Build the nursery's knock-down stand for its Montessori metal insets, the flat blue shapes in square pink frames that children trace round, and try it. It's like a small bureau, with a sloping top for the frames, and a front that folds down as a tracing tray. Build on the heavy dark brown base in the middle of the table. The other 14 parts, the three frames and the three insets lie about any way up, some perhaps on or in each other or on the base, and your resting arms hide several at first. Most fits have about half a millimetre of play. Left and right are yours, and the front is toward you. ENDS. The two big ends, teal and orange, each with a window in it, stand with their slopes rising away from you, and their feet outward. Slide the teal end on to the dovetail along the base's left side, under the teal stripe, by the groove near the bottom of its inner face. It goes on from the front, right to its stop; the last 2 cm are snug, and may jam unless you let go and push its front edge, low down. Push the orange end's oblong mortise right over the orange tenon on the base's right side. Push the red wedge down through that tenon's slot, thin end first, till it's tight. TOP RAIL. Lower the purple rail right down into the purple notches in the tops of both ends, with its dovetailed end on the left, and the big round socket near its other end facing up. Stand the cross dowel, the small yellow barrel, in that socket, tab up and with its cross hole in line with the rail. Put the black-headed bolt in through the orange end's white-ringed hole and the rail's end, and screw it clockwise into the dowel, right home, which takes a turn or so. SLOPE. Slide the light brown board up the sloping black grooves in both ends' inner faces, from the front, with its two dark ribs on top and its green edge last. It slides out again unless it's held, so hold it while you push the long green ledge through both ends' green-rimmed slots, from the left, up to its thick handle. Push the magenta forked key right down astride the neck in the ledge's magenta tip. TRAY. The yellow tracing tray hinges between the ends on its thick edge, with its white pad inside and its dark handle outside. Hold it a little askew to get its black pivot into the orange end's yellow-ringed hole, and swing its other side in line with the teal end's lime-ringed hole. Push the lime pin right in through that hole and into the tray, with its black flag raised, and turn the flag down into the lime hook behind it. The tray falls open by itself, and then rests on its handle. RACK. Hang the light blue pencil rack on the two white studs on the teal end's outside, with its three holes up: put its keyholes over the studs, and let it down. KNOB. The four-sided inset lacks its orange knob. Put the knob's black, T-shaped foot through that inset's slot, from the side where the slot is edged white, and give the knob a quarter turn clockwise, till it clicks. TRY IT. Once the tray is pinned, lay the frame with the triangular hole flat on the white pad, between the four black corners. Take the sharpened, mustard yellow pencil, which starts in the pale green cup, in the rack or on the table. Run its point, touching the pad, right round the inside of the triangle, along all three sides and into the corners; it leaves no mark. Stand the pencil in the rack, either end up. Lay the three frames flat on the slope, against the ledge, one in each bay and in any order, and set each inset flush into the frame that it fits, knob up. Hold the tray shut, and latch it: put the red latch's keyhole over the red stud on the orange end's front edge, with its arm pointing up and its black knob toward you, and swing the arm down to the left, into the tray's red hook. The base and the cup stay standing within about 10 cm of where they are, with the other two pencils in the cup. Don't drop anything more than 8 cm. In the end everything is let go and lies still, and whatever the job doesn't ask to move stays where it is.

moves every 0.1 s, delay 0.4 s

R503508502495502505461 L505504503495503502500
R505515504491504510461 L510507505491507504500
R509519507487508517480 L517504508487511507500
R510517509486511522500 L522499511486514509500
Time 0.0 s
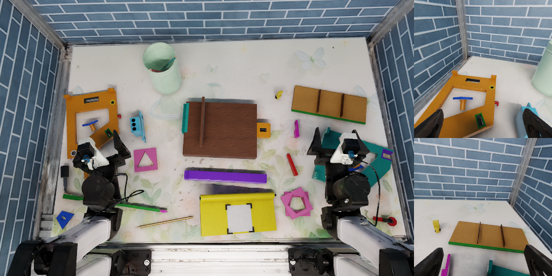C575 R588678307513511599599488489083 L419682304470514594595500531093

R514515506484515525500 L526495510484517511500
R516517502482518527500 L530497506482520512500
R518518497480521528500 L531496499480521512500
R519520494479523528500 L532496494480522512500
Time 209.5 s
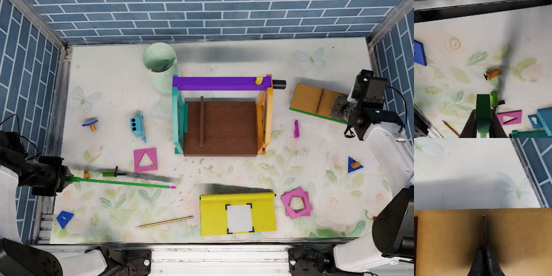C575 R605689328534581547591484462003 L395687276510599504507495600014

R506429442529528480498 L497468553518515499490
R503431441533524483498 L501481550522508492490
R499432441535521485498 L504493546525502485490
R491436445537514491498 L506504533522497482490
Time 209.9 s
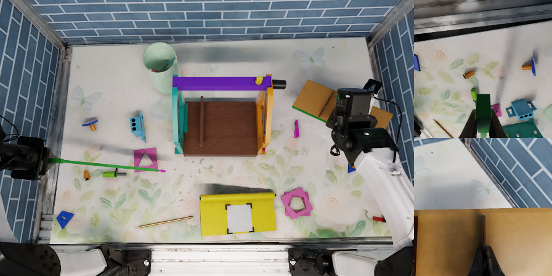C575 R601672314558565549577477441003 L390673289504599515514484598014

R484440449538509495498 L505509524519495482490
R473451459534500504498 L503508516514494486490
R464460467529492510498 L503504513512495489490
R454471478520485516498 L502500512511497492490
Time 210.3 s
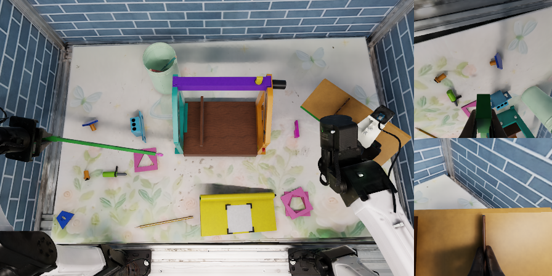C575 R596655298570543557567488427003 L390670302515593534516464592014

R447479485513479519498 L500498509510497494490
R442485489506477519498 L500498507508498495490
R436485491503474520498 L500498505507498496490
R432488490501474519498 L500496504506499498490
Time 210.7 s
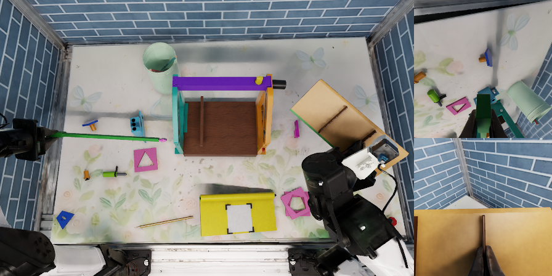C575 R578642288553531579579517440003 L391674304524587543505455589014

R430494489499474517498 L500496503505499499490
R429505490497476511498 L499494503505499499490
R428512492497479508498 L499494503505499499490
R434523496498484503498 L500494503504500499490
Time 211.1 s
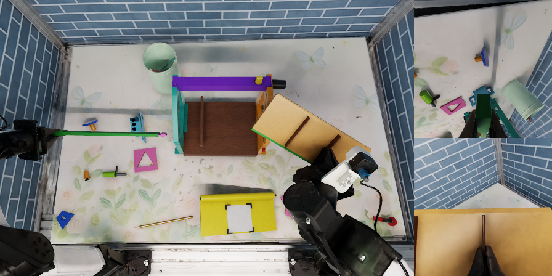C575 R559641284525537590589528463003 L391675305526585545502453588014

R440532499499488499498 L500494502504500500490
R453544501500492493498 L500494502503500500490
R461551503500494490498 L500495501
R470551502501496489498 L500496500
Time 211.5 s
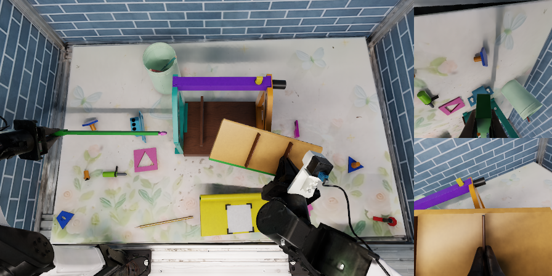C575 R534651280499546589596527488003 L391675305527584546501451587014

R475548502502496489498 L500497500
R482538501504497491498
R487529502504498493498
R493515506505500497498
